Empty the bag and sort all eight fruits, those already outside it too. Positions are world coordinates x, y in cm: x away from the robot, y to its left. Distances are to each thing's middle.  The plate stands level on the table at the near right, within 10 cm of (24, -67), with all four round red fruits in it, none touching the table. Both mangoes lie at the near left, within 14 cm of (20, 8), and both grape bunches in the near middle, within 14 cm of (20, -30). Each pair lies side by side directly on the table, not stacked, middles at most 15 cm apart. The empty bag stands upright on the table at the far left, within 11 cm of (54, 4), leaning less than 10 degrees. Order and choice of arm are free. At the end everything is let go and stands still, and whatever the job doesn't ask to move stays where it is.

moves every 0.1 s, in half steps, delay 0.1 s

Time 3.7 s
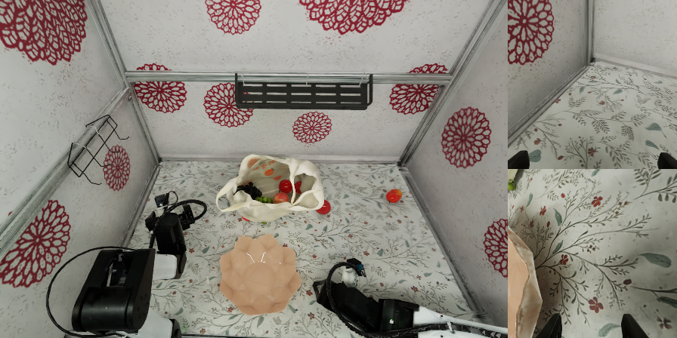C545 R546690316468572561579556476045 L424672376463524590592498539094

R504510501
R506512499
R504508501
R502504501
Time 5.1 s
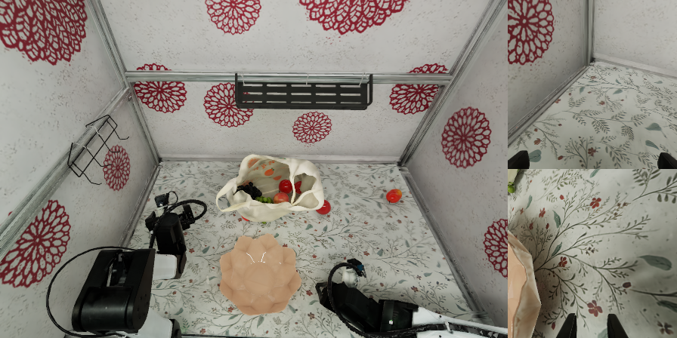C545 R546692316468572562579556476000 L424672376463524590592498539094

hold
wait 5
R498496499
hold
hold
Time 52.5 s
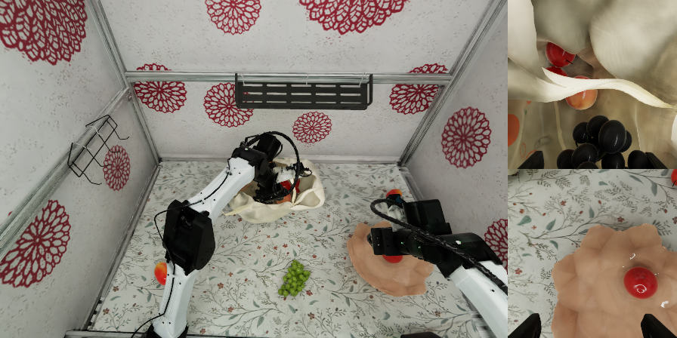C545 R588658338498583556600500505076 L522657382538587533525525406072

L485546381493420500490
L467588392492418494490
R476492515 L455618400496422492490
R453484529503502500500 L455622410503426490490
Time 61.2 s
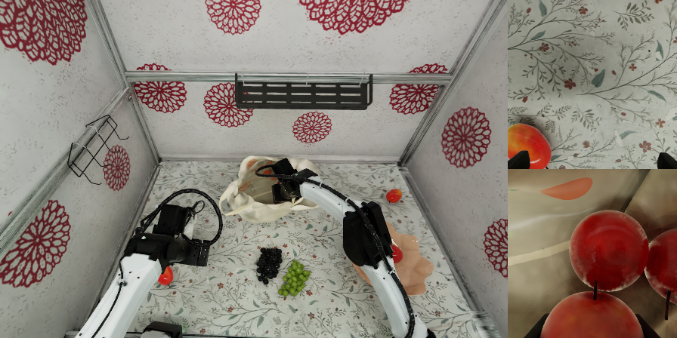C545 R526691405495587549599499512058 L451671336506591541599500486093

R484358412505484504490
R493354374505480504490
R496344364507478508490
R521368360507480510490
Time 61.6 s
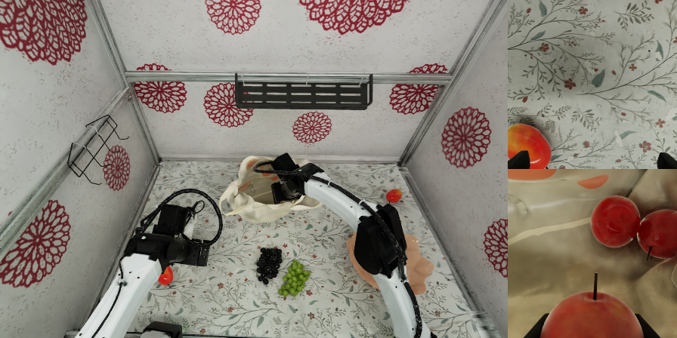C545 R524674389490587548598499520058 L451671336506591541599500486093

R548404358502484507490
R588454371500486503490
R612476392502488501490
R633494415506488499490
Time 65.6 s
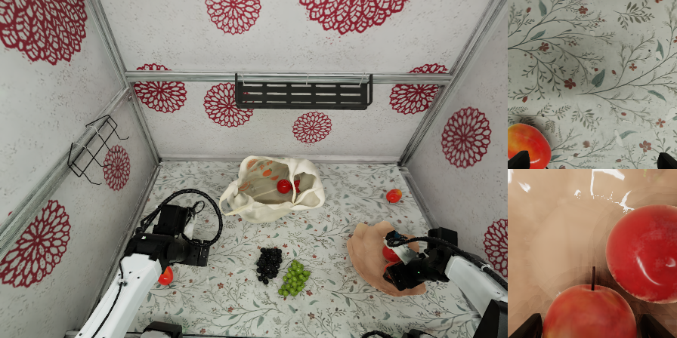C545 R607696327487594531592500539074 L451671336506591541599500486093

R509408492
R512382487
R510378477
R459400494499480502500
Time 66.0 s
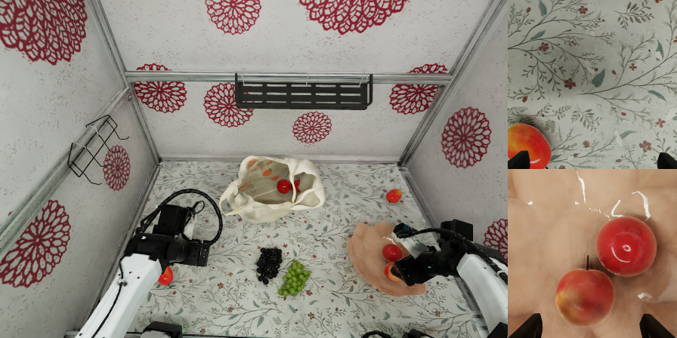C545 R610679328489593535592496538074 L451671336506591541599500486093

R409422517502462501500
R370442539504450501500
R363448554508456499500
R369452566511470498500
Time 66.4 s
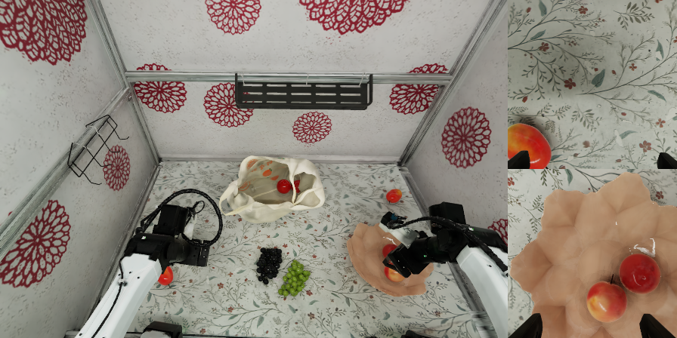C545 R588667332478592533575494566074 L451671336506591541599500486093

R373460577514478498500
R376468587516488495500
R376470597519492495500
R373474604521498496500
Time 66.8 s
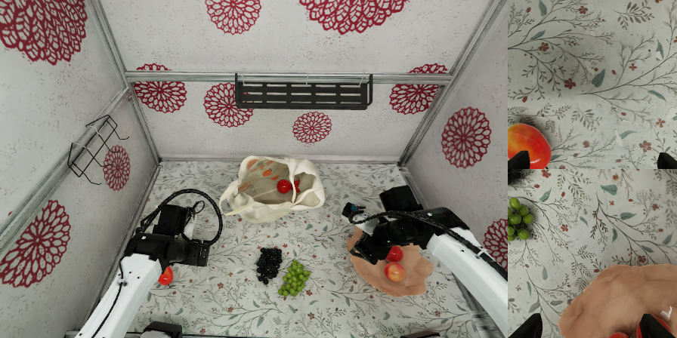C545 R567664340473591532563492577074 L451671336506591541599500486093

R372476609524502495500
R371482613525504497505
R372484616525506497505
R381492630526506499500
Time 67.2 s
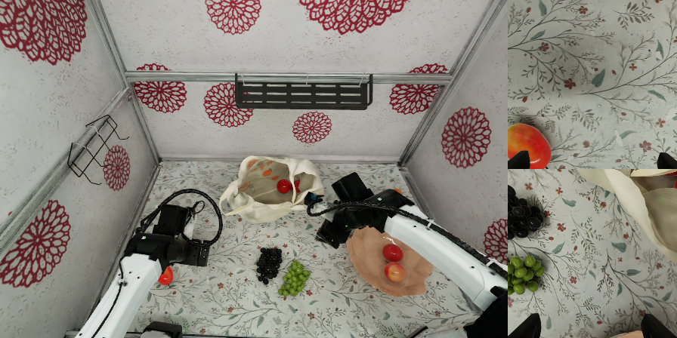C545 R544663352472589535556486582079 L451671336506591541599500486093

R386498640526506499500
R408514654524506498500
R422524662524504498500
R457538666521506499500
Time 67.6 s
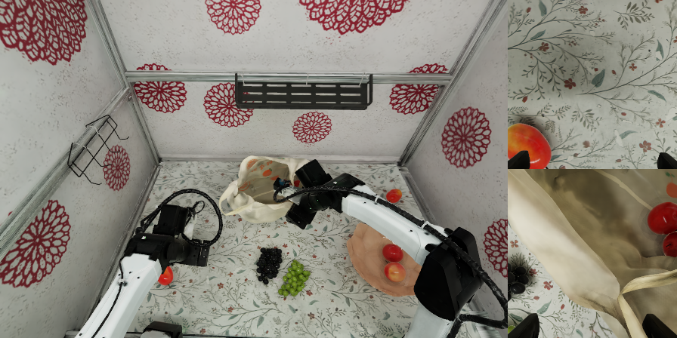C545 R526668375472587541554479581079 L451671336506591541599500486093

R484546666520504497500
R510542646518506496500
R521536627515506497500
R515518579512504497500
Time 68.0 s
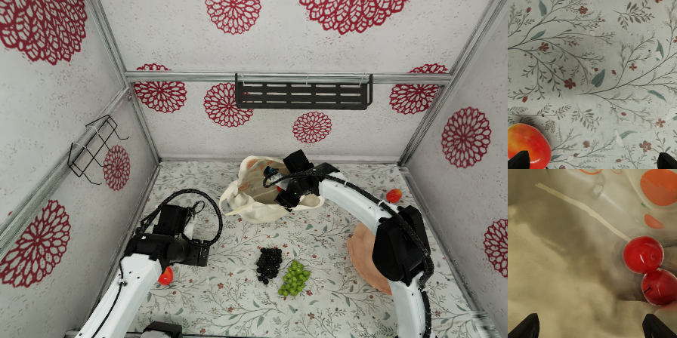C545 R526676393474586544555476580079 L451671336506591541599500486093

R502502550511502498500
R500498530511502498500
R499496527510502500500
R499498524508502499500
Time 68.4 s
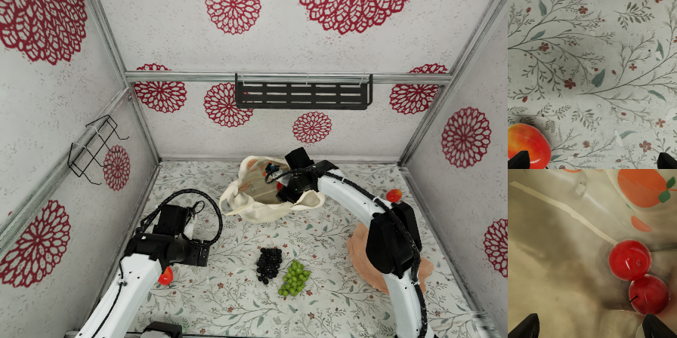C545 R526676396474585546555474580079 L451671336506591541599500486093

R499498524508504499500
R500500523507504500500
R499502517
R503504510
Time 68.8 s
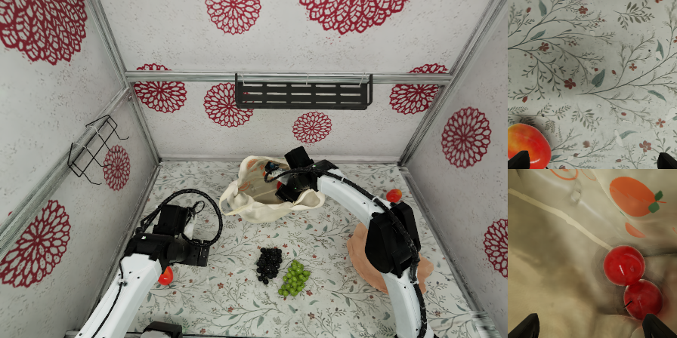C545 R526676398473583548555472579079 L451671336506591541599500486093

R504502505
R503500502
hold
hold
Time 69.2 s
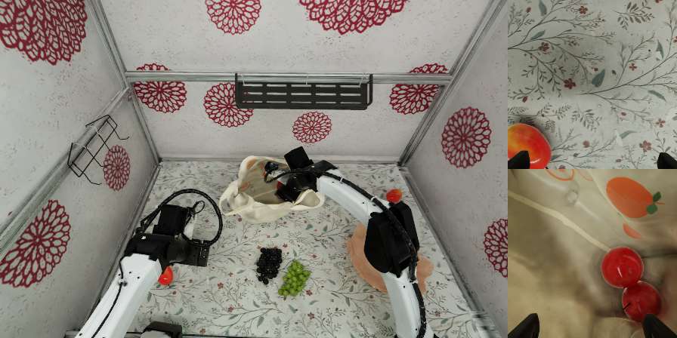C545 R526676399474583549555471578079 L451671336506591541599500486093

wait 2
R499526504
R497552510500500497500
R507560543500502497500
R521564571
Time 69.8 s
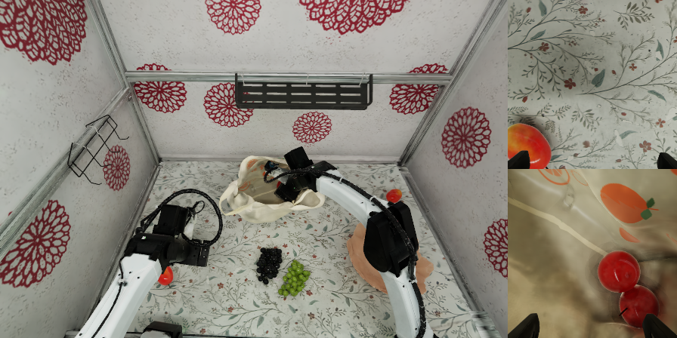C545 R525680402474582550556470578079 L451671336506591541599500486093

R527552586500502497500
R528532582
R515532547
R496544522497494498500
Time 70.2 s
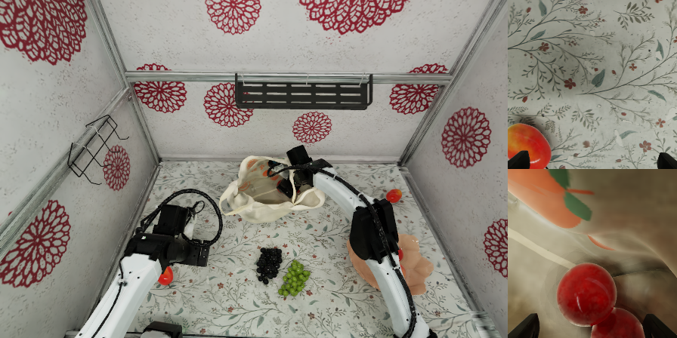C545 R531686419477580555560467573079 L451671336506591541599500486093

R490558500492492497500
R488560499492492497500
R486546502494494498500
R484532505497494500500
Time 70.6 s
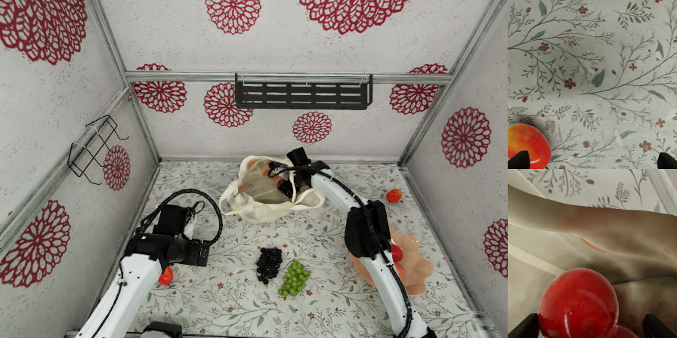C545 R531696421478582552558468575079 L451671336506591541599500486093

R484516501499494502500
R488510493497494500500
R487506490497494500500
R487506490497494500500
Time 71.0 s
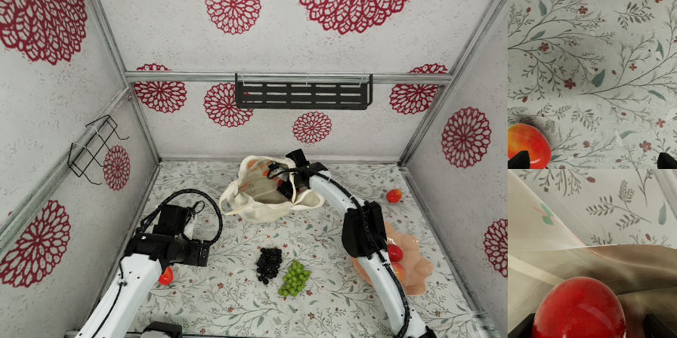C545 R531696421478582552558468575079 L451671336506591541599500486093

R487506490497494500500
R487506490497494500500
R490506493497494500500
R492508494
R495506494
R496506495
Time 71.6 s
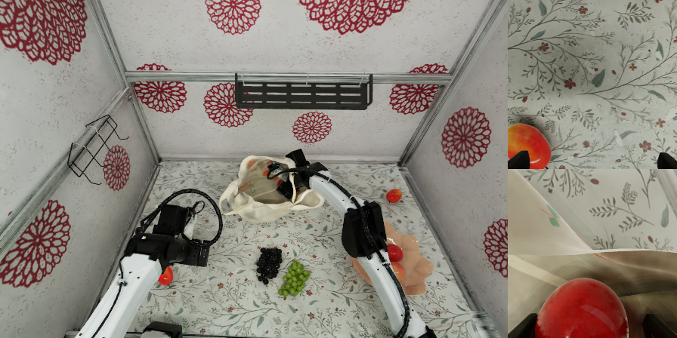C545 R530697421476582552557468576079 L451671336506591541599500486093

R498504496
R498504496
hold
hold
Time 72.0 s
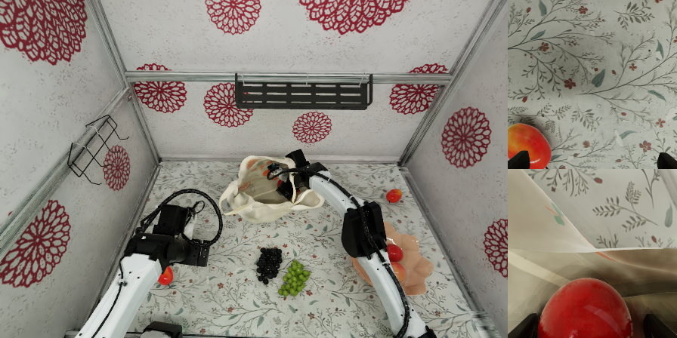C545 R530697421476583551556469577079 L451671336506591541599500486093

hold
hold
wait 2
R502498501500502500460
R502498501500502500460
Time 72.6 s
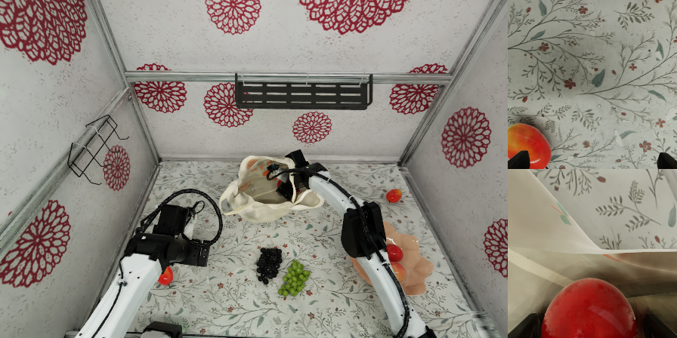C545 R530697420476583551556469577060 L451671336506591541599500486093

R502498501500502500460
R502498501500502500460
R502498501500502500460
R502496501502502501460
